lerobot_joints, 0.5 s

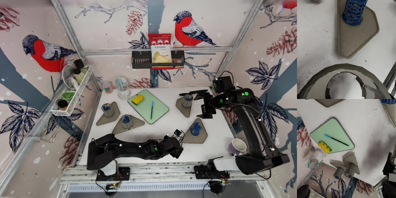R joints 11 78 102 -83 -19 98, 270 -200 322, 39 40 -83, -90 -3 -44, 88. L joints -77 90 49 -2 -16 -26, 141 -95 107, 43 -62 -66, -73 -67 16, 77. Camera -131 70 880, 65 1 -76, -1 -100 -2
{"right_j1.pos": 11.0, "right_j2.pos": 78.2, "right_j3.pos": 101.6, "right_j4.pos": -83.5, "right_j5.pos": -18.8, "right_j6.pos": 98.0, "right_grip.pos": 99, "left_j1.pos": -77.1, "left_j2.pos": 90.3, "left_j3.pos": 49.2, "left_j4.pos": -1.6, "left_j5.pos": -16.1, "left_j6.pos": -26.0, "left_grip.pos": 87}

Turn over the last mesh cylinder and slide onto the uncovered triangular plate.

{"right_j1.pos": 11.0, "right_j2.pos": 78.2, "right_j3.pos": 101.6, "right_j4.pos": -83.5, "right_j5.pos": -18.8, "right_j6.pos": 98.0, "right_grip.pos": 100, "left_j1.pos": -67.9, "left_j2.pos": 94.8, "left_j3.pos": 49.0, "left_j4.pos": 32.3, "left_j5.pos": -12.6, "left_j6.pos": -69.5, "left_grip.pos": 79}
